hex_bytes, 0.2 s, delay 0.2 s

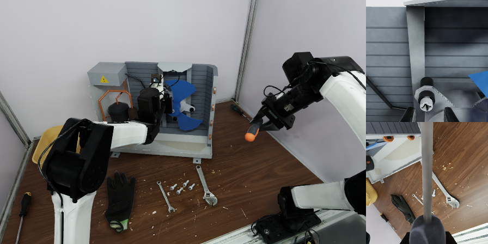R 232 380 500, -48 83 29, 69 56 -46, 24. L -84 387 710, 10 0 99, 99 0 -10, 29. Camera 657, 0 59 80, 100 0 0

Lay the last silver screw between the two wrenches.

800800800800800800FFF7FE7F5822800800800AC4
